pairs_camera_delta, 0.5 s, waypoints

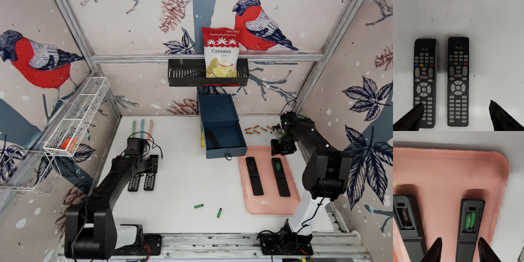R 406 114 909, 2 58 81, 100 -2 -1, 45. L -238 167 866, 0 23 97, 100 0 0, 80. Camera 880, -1 -64 -77

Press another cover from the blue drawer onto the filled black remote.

R: position x=-78 y=-79 z=-90 rotation rx=+9.7 ry=-4.5 rz=-1.7 grip=+1 | L: position x=+0 y=+0 z=+0 rotation rx=+0.0 ry=+0.1 rz=+0.0 grip=-1
